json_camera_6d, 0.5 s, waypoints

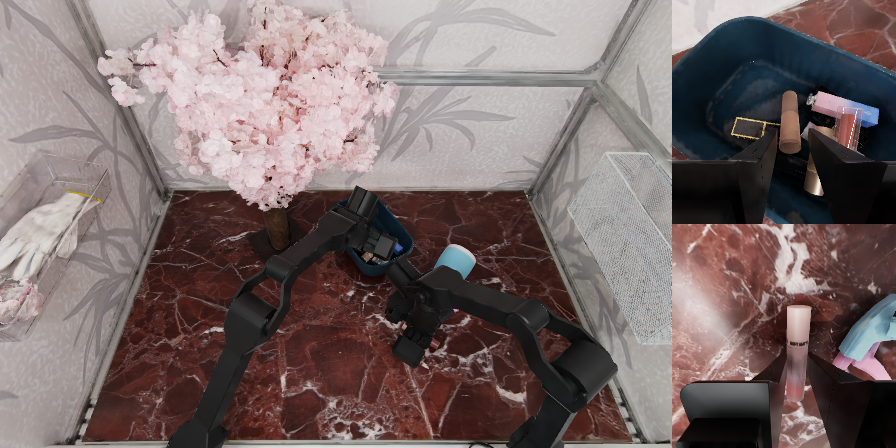R 197 256 894, 8 58 81, 57 -69 44, 15. L 77 35 1026, 30 9 95, 87 39 -31, 28. Camera 874, 1 -64 -77
{"right": {"position": [0.197, 0.256, 0.894], "rotation": [-0.816, -0.428, 0.389, 0.572, -0.695, 0.436], "gripper": 0.015}, "left": {"position": [0.077, 0.035, 1.026], "rotation": [0.400, -0.916, -0.038, 0.866, 0.391, -0.311], "gripper": 0.028}}

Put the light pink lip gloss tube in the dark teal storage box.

{"right": {"position": [0.193, 0.231, 0.876], "rotation": [-0.679, -0.566, 0.468, 0.730, -0.589, 0.347], "gripper": 0.000}, "left": {"position": [0.075, 0.019, 1.002], "rotation": [0.403, -0.915, -0.036, 0.865, 0.393, -0.311], "gripper": 0.028}}
